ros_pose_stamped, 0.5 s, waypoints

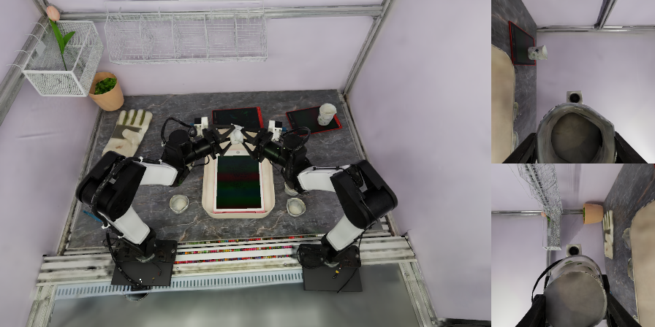R 339 -9 211, 54 84 -2, -3 -1 -100, 55. L 348 36 209, 54 -84 -1, 1 -1 100, 61. Camera -171 -7 916, 50 -1 -87, 2 -100 2
right_pose: {position: {x: 0.3391, y: -0.0093, z: 0.2111}, orientation: {x: -0.685, y: 0.206, z: -0.190, w: 0.672}}
right_gripper: {position: 0.0554}
left_pose: {position: {x: 0.3476, y: 0.0357, z: 0.2088}, orientation: {x: 0.682, y: 0.200, z: 0.196, w: 0.675}}
left_gripper: {position: 0.0610}

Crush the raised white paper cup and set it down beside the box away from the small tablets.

right_pose: {position: {x: 0.3359, y: -0.0058, z: 0.2110}, orientation: {x: -0.686, y: 0.195, z: -0.182, w: 0.677}}
right_gripper: {position: 0.0485}
left_pose: {position: {x: 0.3436, y: 0.0325, z: 0.2069}, orientation: {x: 0.688, y: 0.191, z: 0.184, w: 0.675}}
left_gripper: {position: 0.0571}
